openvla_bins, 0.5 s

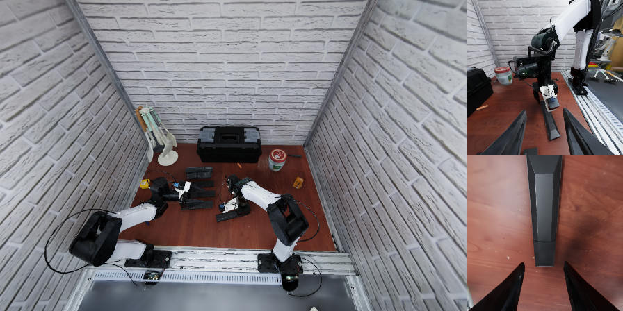R 38 289 898, -3 65 76, -25 -74 62, 59. L -149 190 782, 100 3 3, -1 77 -64, 56. Camera 932, -1 -64 -77

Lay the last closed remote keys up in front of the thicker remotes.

117 138 137 128 128 128 163 128 128 128 128 128 128 152
